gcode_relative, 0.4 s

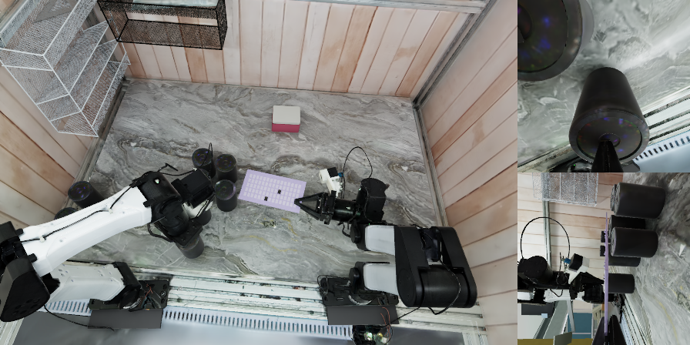R 210 -146 125, 25 96 -8, 7 -11 -99, 1. L 126 154 108, -1 1 -100, -60 -80 0, 0. Camera -120 -24 871, 49 -2 -87, -2 -100 1

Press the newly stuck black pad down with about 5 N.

T1 G91 G1 X0.0 Y0.0 Z0.0 A0.0 B0.1 C0.0 S0.0
T2 G91 G1 X15.6 Y-32.0 Z47.9 A-1.7 B-0.9 C3.6 S19.0
